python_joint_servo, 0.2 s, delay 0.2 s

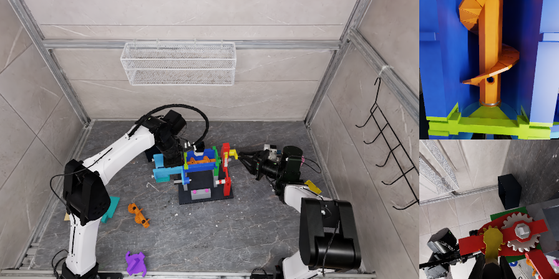R joints -4 89 37 33 -57 86, 384 -192 188, 58 80 -17, -25 -2 -97, 16. L joints -32 122 114 -70 8 49, 378 38 148, 11 -24 -96, -98 -16 -7, 10. Camera -115 -77 873, 65 1 -76, 1 -100 0
right.servo_j([-0.073, 1.546, 0.653, 0.579, -0.994, 1.494])
right.gripper.move(0.016)
left.servo_j([-0.563, 2.121, 1.986, -1.222, 0.148, 0.847])
left.gripper.move(0.010)

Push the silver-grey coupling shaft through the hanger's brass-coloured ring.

right.gripper.move(0.013)
left.servo_j([-0.563, 2.123, 1.993, -1.226, 0.148, 0.846])
left.gripper.move(0.025)
